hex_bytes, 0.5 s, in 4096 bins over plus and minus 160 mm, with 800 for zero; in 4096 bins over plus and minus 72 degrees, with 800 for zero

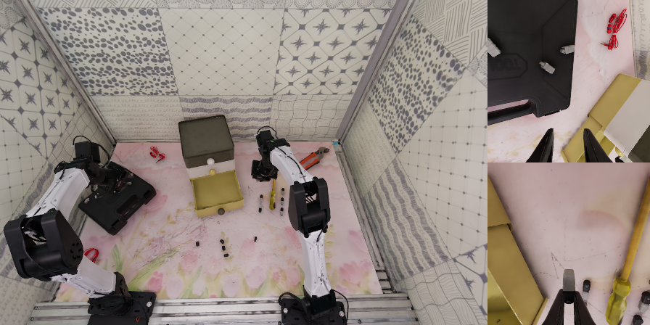R 74 828 547, -18 97 14, 98 19 -8, 11. L -429 757 491, 20 87 46, 42 -50 76, 31. Camera 908, 1 79 61, 100 -1 0

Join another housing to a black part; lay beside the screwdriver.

80485797F79D7CF816FFFB51740913A1886B5F6A92
